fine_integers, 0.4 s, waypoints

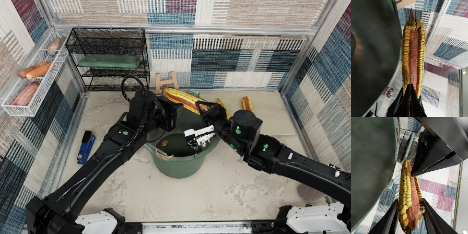R 311 -5 348, 82 55 -11, -6 28 96, 47. L 327 66 343, 70 -65 -30, 37 -3 93, 0. Camera -147 94 885, 62 -2 -79, -2 -100 1
31057,-478,34783,6631,17758,13787,4746,32734,6560,34296,16403,9518,4044,0

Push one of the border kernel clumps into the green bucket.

31057,-477,34783,6676,17717,13747,346,34101,5040,34799,16145,8587,3960,0
